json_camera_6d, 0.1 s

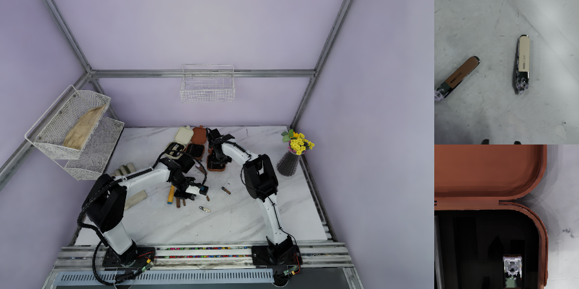R 24 92 1009, 2 39 92, 100 2 -3, 11. L -114 247 860, 36 69 63, -30 72 -63, 17. Camera 883, 0 -63 -78
{"right": {"position": [0.024, 0.092, 1.009], "rotation": [0.030, -0.919, 0.394, 0.999, 0.021, -0.026], "gripper": 0.011}, "left": {"position": [-0.114, 0.247, 0.860], "rotation": [0.884, -0.034, -0.466, -0.302, 0.719, -0.626], "gripper": 0.017}}

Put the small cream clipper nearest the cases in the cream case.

{"right": {"position": [0.024, 0.091, 1.007], "rotation": [0.030, -0.918, 0.395, 0.999, 0.022, -0.025], "gripper": 0.000}, "left": {"position": [-0.107, 0.256, 0.845], "rotation": [0.850, -0.022, -0.526, -0.357, 0.711, -0.606], "gripper": 0.016}}
